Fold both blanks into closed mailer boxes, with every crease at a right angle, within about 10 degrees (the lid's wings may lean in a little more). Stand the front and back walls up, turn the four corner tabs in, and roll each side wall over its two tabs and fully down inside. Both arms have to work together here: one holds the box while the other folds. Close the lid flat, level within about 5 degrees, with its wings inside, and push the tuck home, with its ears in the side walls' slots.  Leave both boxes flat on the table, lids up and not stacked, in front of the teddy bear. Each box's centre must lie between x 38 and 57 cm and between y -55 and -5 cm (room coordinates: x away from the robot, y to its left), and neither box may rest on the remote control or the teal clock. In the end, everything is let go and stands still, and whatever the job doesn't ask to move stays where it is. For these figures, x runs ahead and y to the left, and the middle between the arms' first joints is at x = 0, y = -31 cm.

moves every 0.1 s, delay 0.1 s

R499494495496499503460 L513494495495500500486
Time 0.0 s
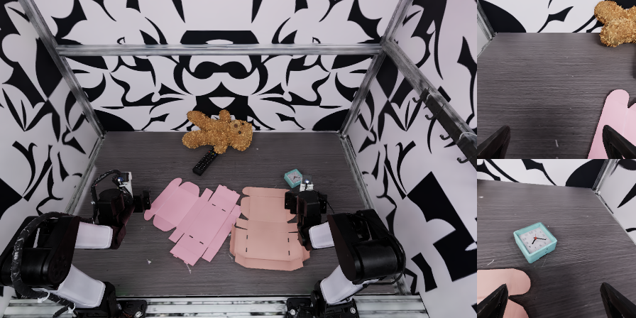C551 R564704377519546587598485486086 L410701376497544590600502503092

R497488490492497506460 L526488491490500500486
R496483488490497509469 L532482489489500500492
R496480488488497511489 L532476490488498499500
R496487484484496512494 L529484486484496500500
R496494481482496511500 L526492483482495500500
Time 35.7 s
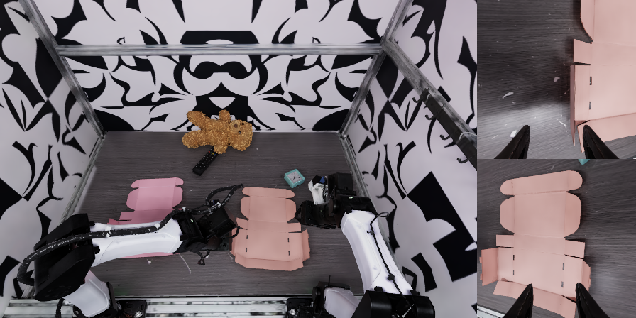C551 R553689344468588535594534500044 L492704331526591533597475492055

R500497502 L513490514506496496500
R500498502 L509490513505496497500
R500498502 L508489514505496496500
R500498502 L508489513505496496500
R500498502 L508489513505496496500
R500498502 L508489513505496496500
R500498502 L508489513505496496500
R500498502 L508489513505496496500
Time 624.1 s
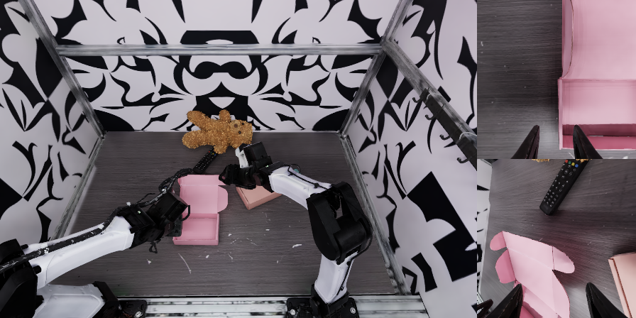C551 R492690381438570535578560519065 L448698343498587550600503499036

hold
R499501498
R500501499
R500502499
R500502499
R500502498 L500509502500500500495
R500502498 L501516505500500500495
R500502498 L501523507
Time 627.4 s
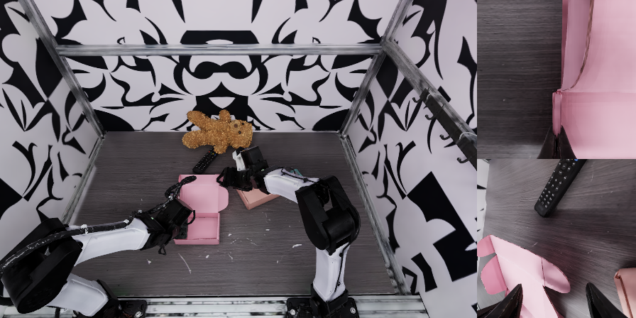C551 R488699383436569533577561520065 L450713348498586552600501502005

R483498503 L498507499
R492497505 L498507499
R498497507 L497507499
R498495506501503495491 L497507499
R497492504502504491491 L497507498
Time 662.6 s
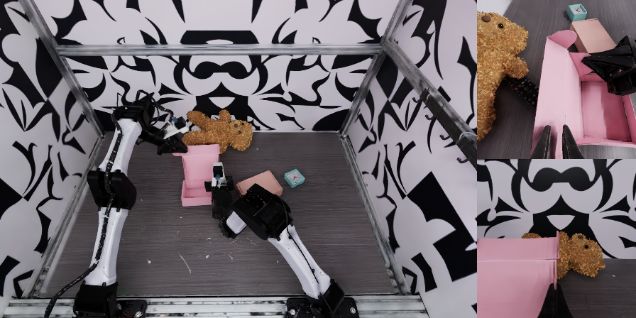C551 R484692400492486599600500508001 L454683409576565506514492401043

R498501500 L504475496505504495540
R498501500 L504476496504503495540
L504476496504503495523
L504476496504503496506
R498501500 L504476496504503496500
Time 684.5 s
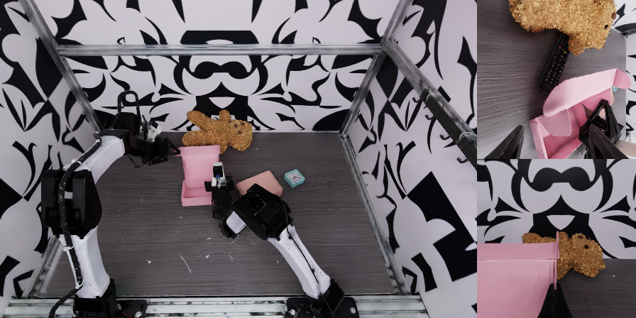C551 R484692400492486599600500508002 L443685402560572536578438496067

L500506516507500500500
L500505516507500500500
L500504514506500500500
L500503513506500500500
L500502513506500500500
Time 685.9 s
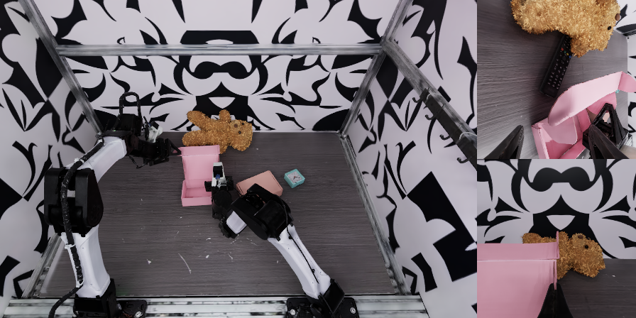C551 R484692400492486599600500508002 L443687404560571537578438495067

L500498509505500500500
L500496507505500500500
L500496506504500500500
L500497505503500500500
L500497505503500500500
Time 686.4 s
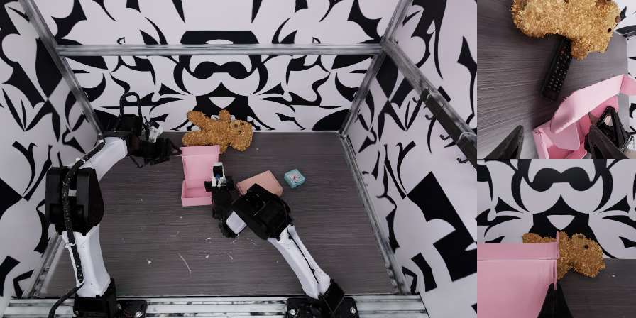C551 R484692400492486599600500508002 L443687405560571538578438494067

L500497505503500500500
L500497507503500500500
L500497509503500500500
L507497509503500500500
L514495509503500500500
L520491509504500500500
L521489511505499500500
L514489512506498500500
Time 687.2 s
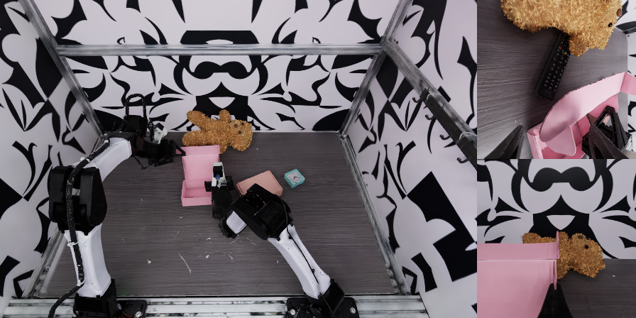C551 R484692400492486599600500508002 L449689404561571535577437493067

L504490514506497501500
L498492514505497502500
L497490512505496506489
L499487511505496511489
L500485509504495514494
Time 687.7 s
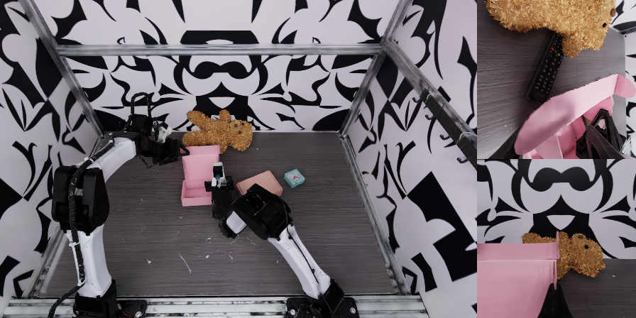C551 R484692400492486599600500508002 L451688406559572537579438494057

L501484507503495516500
R498501499 L499487506503496512500
R498501499 L497491506503496509500
R498501499 L492497505502495510480
R498501499 L491497506502494514480
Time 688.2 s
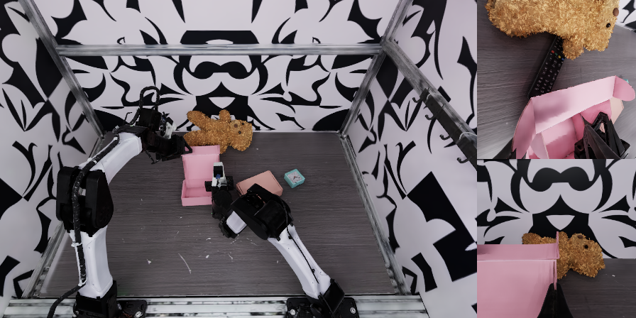C551 R484692401493486599600500507002 L453685405550578538585448495048

R498501499 L491495507503494516489
R498501499 L494494508503495517500
R498501499 L492497507502494518500
R498501499 L490500507502494519500
L488501506501493521495
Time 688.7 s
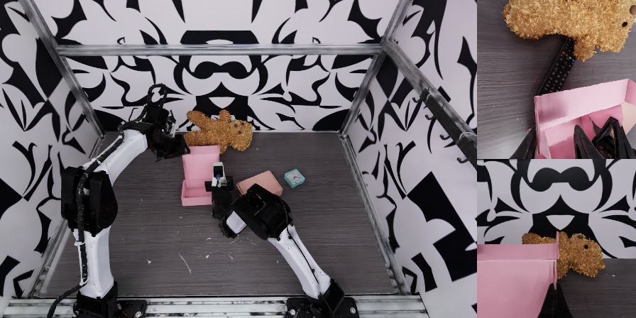C551 R484692401493486599600500507002 L453685406532586539594465498036

R498501499 L487500505501493522495
L487498506502493522500
L486498505502492523500
L485498504502492523500
L485498504501492523500
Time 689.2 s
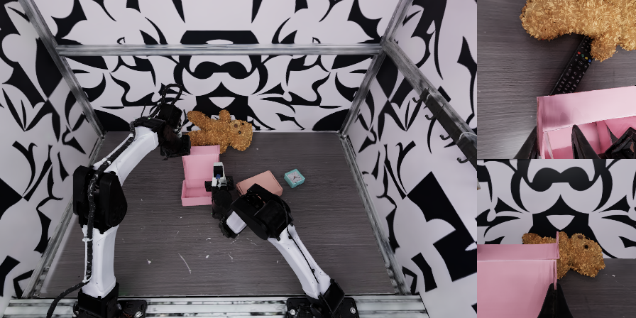C551 R484692401493486599600500508002 L453685406513591539599485501033

L485497504501493518500
L485497504502494513500
L485496502502495508500
L487495503502496506500
L489495504503496505500
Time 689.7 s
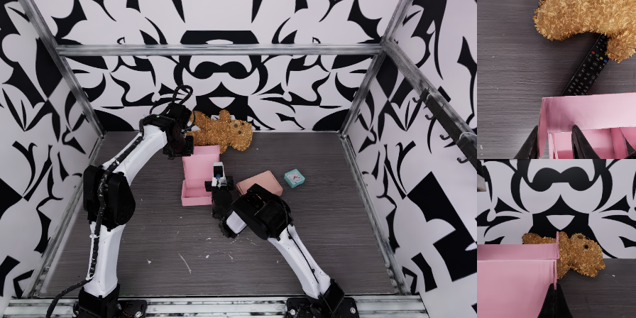C551 R484692401493486599600500508001 L451686406502592538600497504033

L490495504503496504500
L490494505503496504500
L491494505503496504500
L491494504503497504500
L491494505503497504500
L491494505503497504500
L491494505503497504500
L491494505503497504500
L492494505503497504500
L493494505503497503500
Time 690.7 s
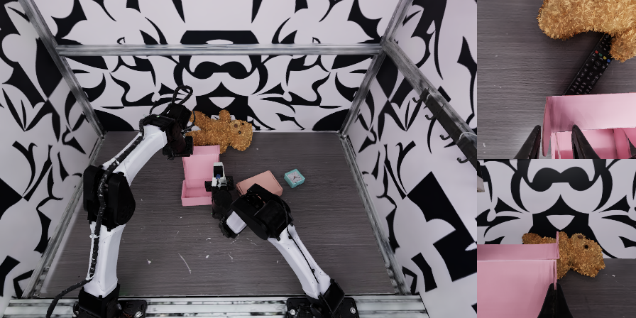C551 R484692401493486599600500508001 L450686406499592539600499505033

L495495504502498502500
L496496503
L497496503
L498497503
L498498503
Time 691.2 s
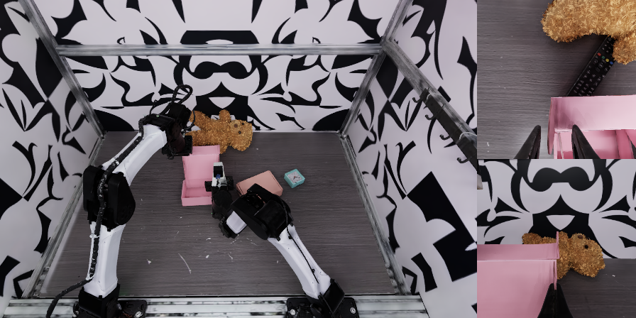C551 R484692401493486599600500508001 L450685407498592539600500506033

L498498503
L497499503
L497498503
L498499502
L498499502
L498499502
L497499503
L497499503501497502494
L497498503500496502494
L497498503500496502500
L498499502500498502500
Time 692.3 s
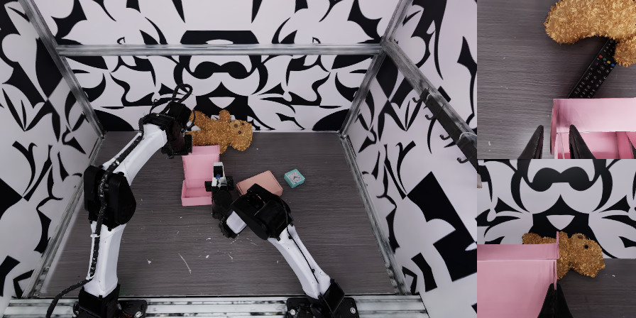C551 R484692401493486599600500508001 L449684408496592540600501508028

L498501500500499502473
L499501500500499501473
L499500500500499501490
hold
hold
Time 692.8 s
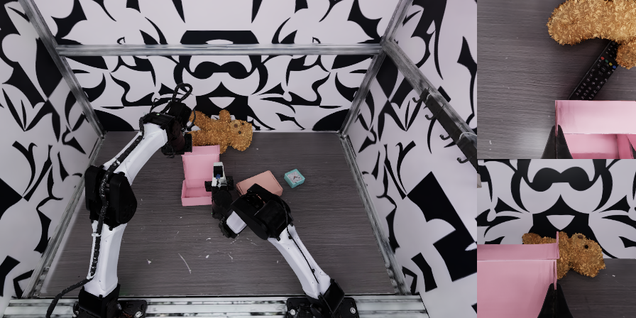C551 R484692401493486599600500508001 L449684407495592539600502509000

hold
hold
hold
hold
hold
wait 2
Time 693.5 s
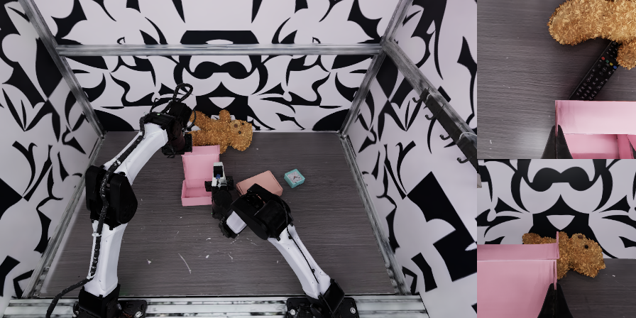C551 R484692401492486599600500508001 L449684407494592539600502509000

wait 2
L500500500505500500500
L500499499510500501500
L500498498514500501500
L500498499516500500500
L500498498516501500500
L500498498517501500500
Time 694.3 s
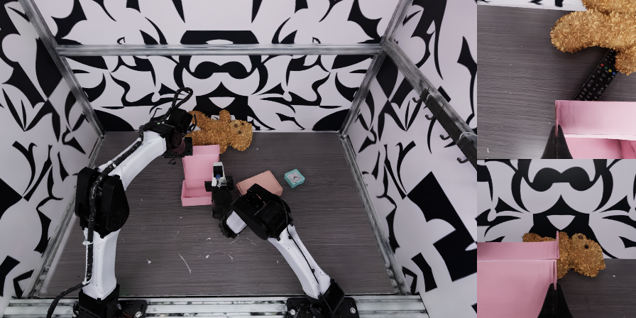C551 R484692401492486599600500508001 L449684407492584553599503510000

L500498498517501500500
L500497498517501501500
L500498498517501501500
L500498497517501501500
L500498497517501501500
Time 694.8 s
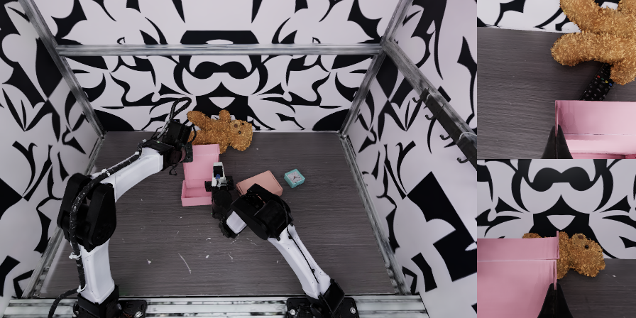C551 R484692401492486599600500508001 L449684406491571570599502511000

L500498497517501501500
L500498497517502501500
L500498497518502501500
L500498497518502501500
L500497497518502501500
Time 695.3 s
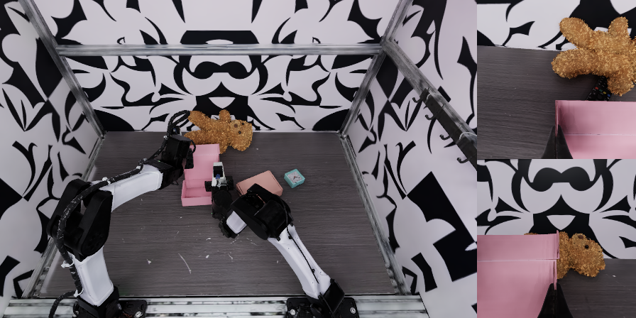C551 R484692401492486599600500508001 L449684405489553584599502512000

L500497497518502501500
L500497496518502501500
L501497496518503501500
L501497496518503501500
L500497497514502501500
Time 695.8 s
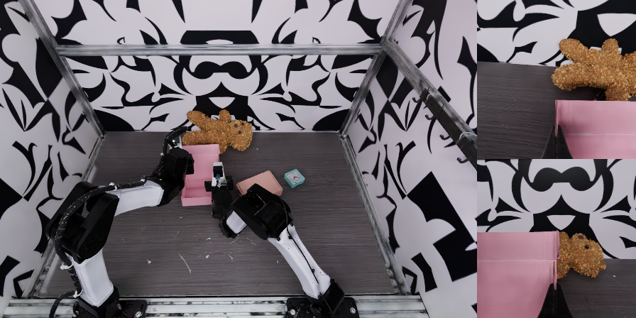C551 R484692401492486599600500508001 L449684404489536593599501511000

L501497498509502501500
L501497499505502501500
L501497499504502501500
L501498499504502501500
L501498499503502501500
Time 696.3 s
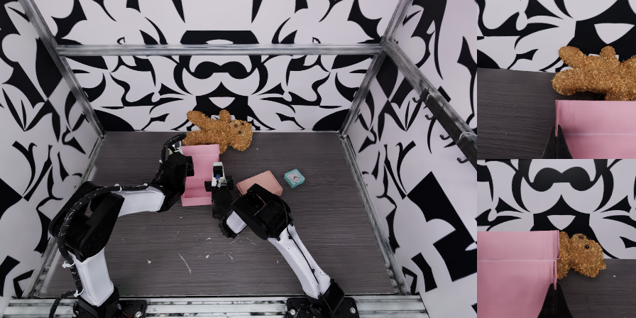C551 R484692401492486599600500508001 L449684404489531594599501512000

L501498499503502501500
L500498498503502500500
L500497498503502500500
L501498498503502500500
L500498498503502500500
L500498498503502500500
L500498498503502500500
L501498498503502500500
L501497498503502500500
L501498499502502500500
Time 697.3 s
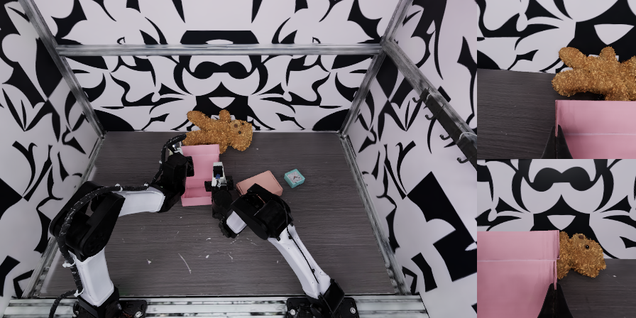C551 R484692401492486599600500508001 L449684404489530595599501512000

L501498499
L501498499
L501498499
L501498499
L501498499
L502498499
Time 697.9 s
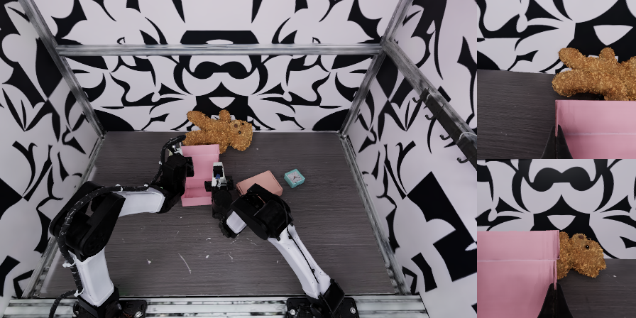C551 R484692401492486599600500508001 L449684404489529595599501511000

L502498500
L502498500
L502498500
L502498500
L502498500
R501501500500500500519 L502498500
R501501500500500500519 L502499500
R501499500501500500514 L501499500
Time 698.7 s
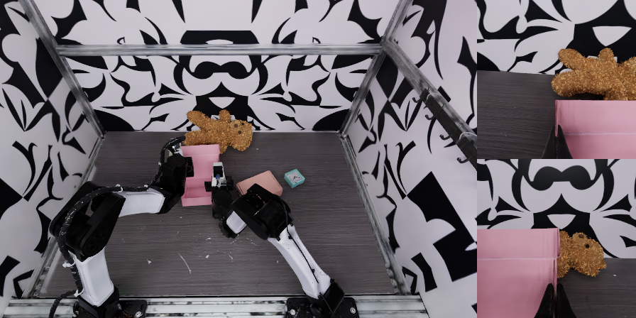C551 R484696401492489599600498508019 L449684404489528595599501511000

R501487499504500503500
R501476499506500505500
R501473499507500506500
R501473499507500506500
R501473499507500505500
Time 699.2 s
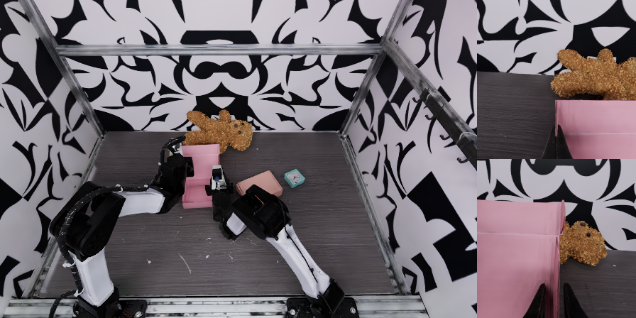C551 R484699401491492599600496509019 L449684404490528595599501510000

R501471489500499505500
R502469480494498504500
R504467472488498502500
R500462470486498503500
R498458480493499506500
R499461492499501508500
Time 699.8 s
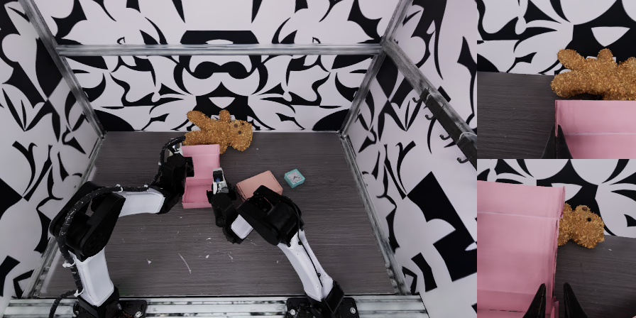C551 R484698391487513598599494514019 L449684404490529595599501510000

R503466485498501506500
R507466472493500505500
R506456470495499506500
R503446468495499508500
R504452466493500507500
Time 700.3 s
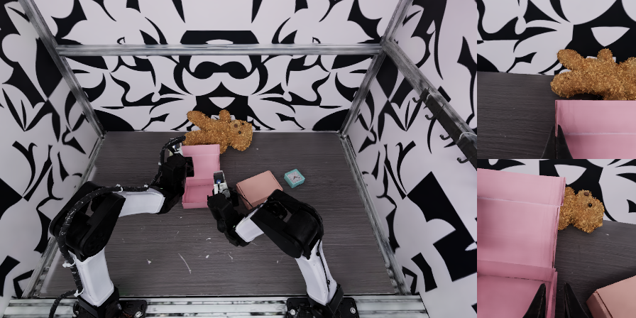C551 R486696382485527595598494517019 L449684404490529595600501510000

R506464469492500505500
R503473467493498504481 L501497495503500501500
R501481465494497504481 L501495491506500501500
R499487460494495503494 L501494488509499501500
R495484461495494504500 L502492488511500502500
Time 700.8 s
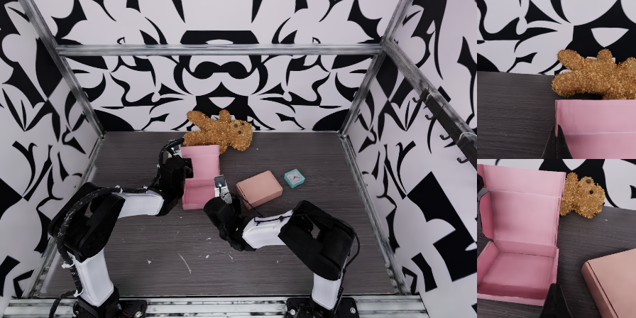C551 R488696365483545588597493523000 L449684401491525596600500510000

R494477475498496507500 L503491492510499502500
R494476480500497507500 L502490494510499502500
R495476482500498508500 L502489496509499502500
R494477481501497508500 L502489496510499502500
R493475484501497508500 L502490497509499502500
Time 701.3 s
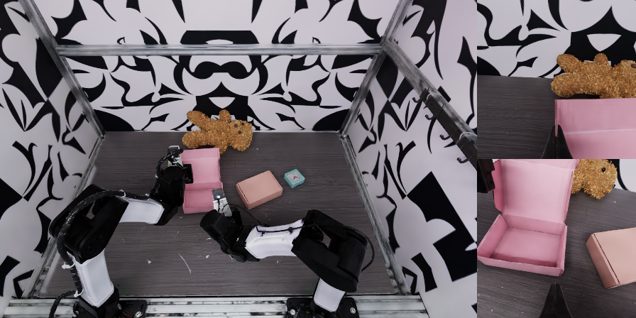C551 R488698355480553582596493528000 L449683398491518598600501508000

R494473491503498509500 L501491499508498501500
R494472497504499509500 L501491498509498501500
R493471501505500509500 L501492496510498500500
R492470502506500509500 L501493495511498500500
R492469503507500510500 L501492494511498500500
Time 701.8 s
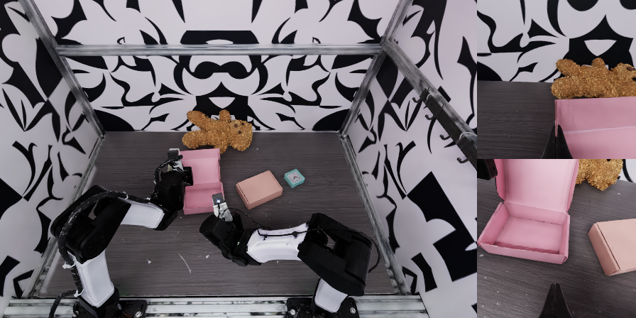C551 R489699352480556581596493529000 L450682396491513599600502508000

R491468503507499510500 L502491494512498500500
R491468504507499510500 L502491493512498500500
R491467504507499510500 L501492496510498500500
R491468504507500510500 L501492499508498500500
R491468504507500510500 L500492501506498499500
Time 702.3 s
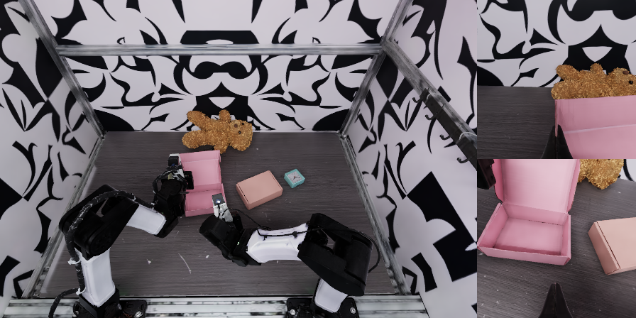C551 R489699352480556580595493529000 L450682393491505599600503508000

R491467504507500510500 L500493501505498499500
R491467504507500510500 L500495501505498499500
R491467504508499510500 L500495501504498499500
R490466505508500511500 L500495501504498499500
R490466505508499511500 L500496501504498499500
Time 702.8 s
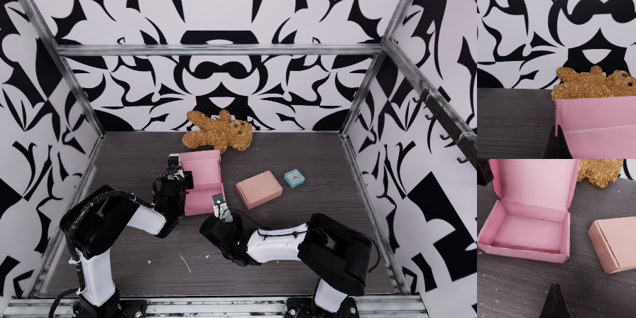C551 R489699352480556580595492529000 L450681393491504600600503509000

R490466505508499511500 L500496501504498499500
R490466505508499511500 L500496501504498499500
R490466505508499511500 L500496501504498499500
R490466505508500511500 L501496501504498499500
R490469504507500510500 L501496501503499499500
R492477504506500507500 L501495501
R494483503505500505500 L501494502
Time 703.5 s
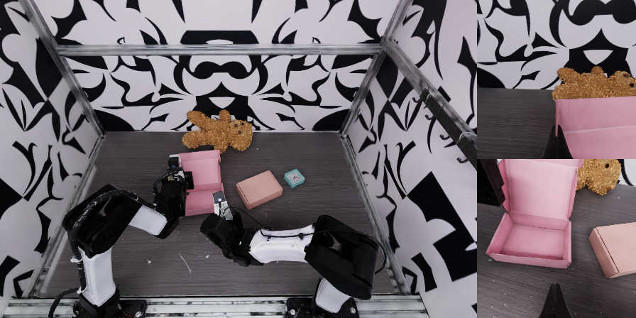C551 R488695352477553582596497529000 L450682393490503599599503510000

R494484504505500505500 L501495502
R494484504505500505500 L501495502
R495484504504500505500 L501495502
R495485503504500505500 L501495502
R495485503504500505500 L501495502
R495485503504500505500 L501495502
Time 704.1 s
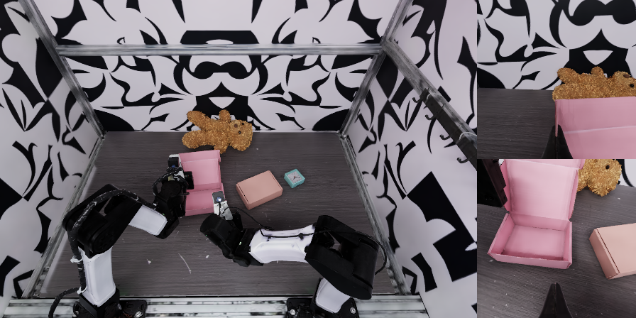C551 R487695352477553582596497529000 L450681393490503599599502510000

R495485503504500505500 L501496501
R495485503504500505500 L501497501
R496487503504500504500 L501497501
R497490502503500503500 L501497501
R499495502 L501498501
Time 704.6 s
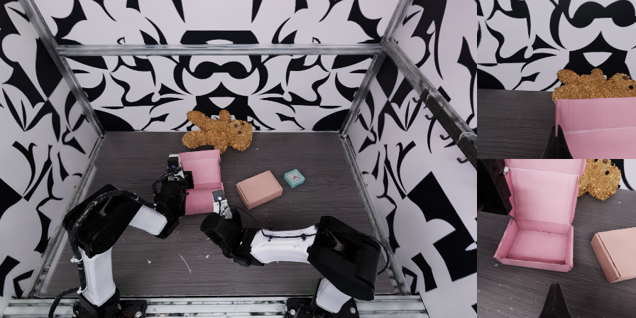C551 R486692353475550583596500529000 L450681393490502599599502510000

R500498501 L501498502
L501498502
L501498502
L501498501
L501501501
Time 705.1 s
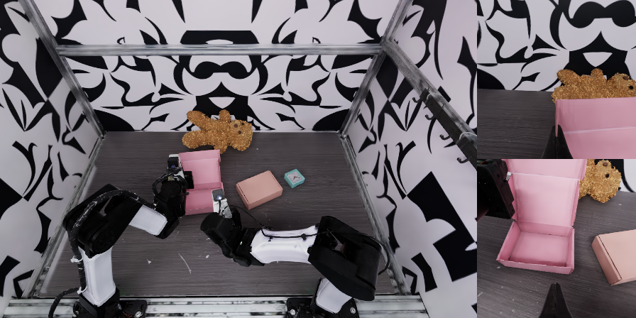C551 R486691353474549583596500530000 L450681393490502599599502510000

L501503501
L501506501
L501507501
L500504501
hold
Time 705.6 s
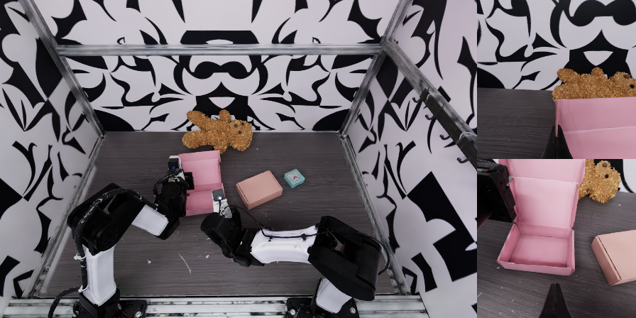C551 R486691353474549583596500529000 L450683393490501599599502510000

L501501501500496501500
L501501501500493502500
L502501501500490503500
L501500501499489503500
L499500500499491503500
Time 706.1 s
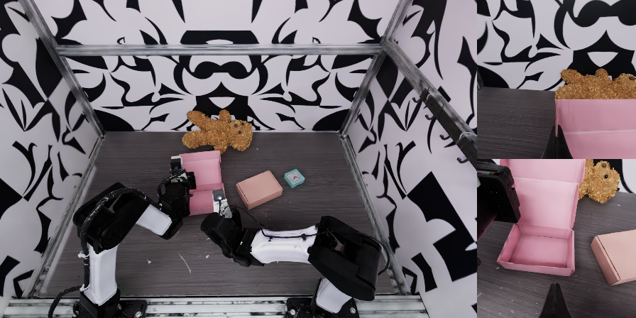C551 R486691353475549584596500529000 L451683394483500599599503517000

L497501500499494502500
L496503501498496502500
L497504501498498502500
L499503501
L500503502
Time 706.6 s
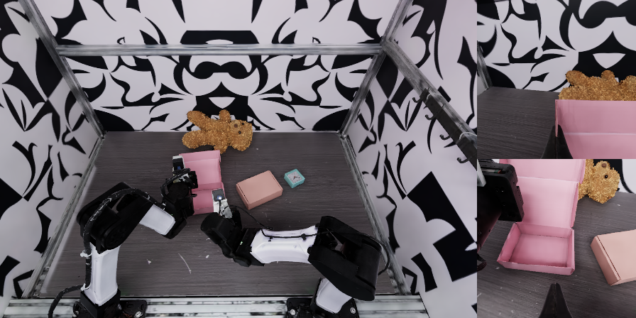C551 R486691353475549584596500529000 L451682393479499598598504521000

L500503502
L500503502
L500503502
L500503502
L500503501
L499503501
L499503500
L500502500
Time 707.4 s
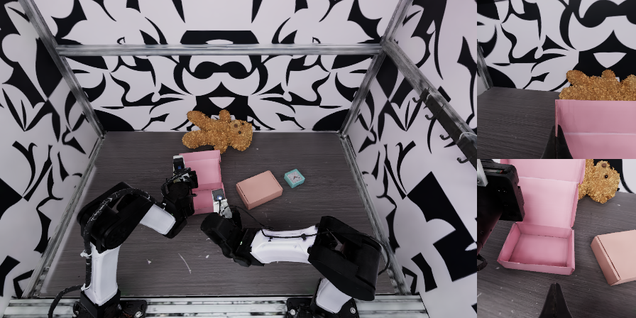C551 R486691353475549584596500529000 L451682394478500598597505522000

L500502500
hold
hold
hold
hold
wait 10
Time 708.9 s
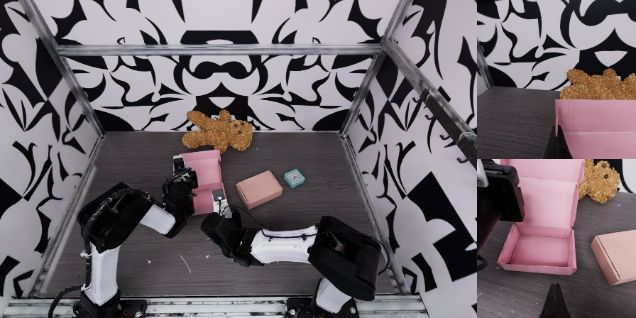C551 R486691353475549584596500529000 L450683394478500597597505522000

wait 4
L498502500501500498500
L496504499501500496500
L496504499501500496500
L495506498501501494500
L493508497502501493500
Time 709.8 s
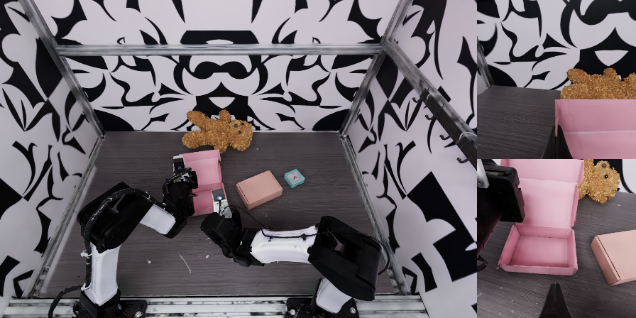C551 R486691353475549584596500529000 L450683393478501597597504522000

L493508497502501493500
L495506498502501495500
L497503498502501496500
L498502498501498498500
L499502498501494499500
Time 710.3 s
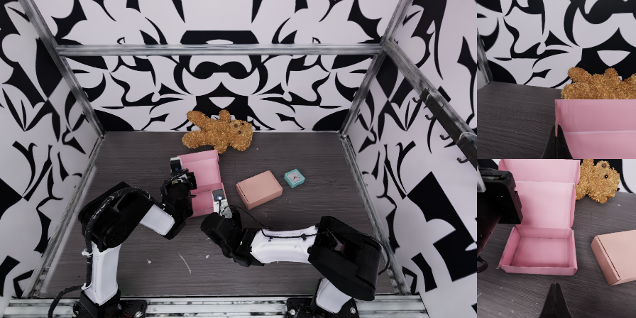C551 R486691353475549584596500529000 L449685393477501597597501523000

L499502499501494499500
L498501500501495499500
L499500499501498499500
hold
hold
